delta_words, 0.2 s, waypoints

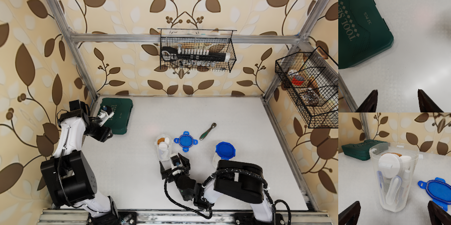R 6 802 379, -40 15 90, 91 -2 41, 93. L -298 722 477, 23 89 39, 86 0 -51, 59. Camera 885, 0 77 64, 100 0 0

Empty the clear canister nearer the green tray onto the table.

R left 8 down 4 away 13 cw 8 tipright 1 open 1 L right 0 tipaway 0 close 1
